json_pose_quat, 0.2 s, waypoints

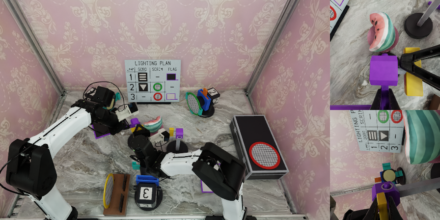R 358 61 163, 95 25 -21, -22 2 -97, 15. L 369 116 158, 26 -49 -83, -91 -41 -5, 10. Camera -127 -39 879, 63 -1 -77, -1 -100 1
{"right": {"position": [0.358, 0.061, 0.163], "rotation": [0.512, -0.597, 0.499, -0.363], "gripper": 0.015}, "left": {"position": [0.369, 0.116, 0.158], "rotation": [0.138, 0.799, -0.527, 0.255], "gripper": 0.010}}

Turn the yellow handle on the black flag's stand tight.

{"right": {"position": [0.356, 0.066, 0.166], "rotation": [0.525, -0.595, 0.499, -0.349], "gripper": 0.009}, "left": {"position": [0.370, 0.115, 0.161], "rotation": [0.137, 0.796, -0.531, 0.255], "gripper": 0.024}}
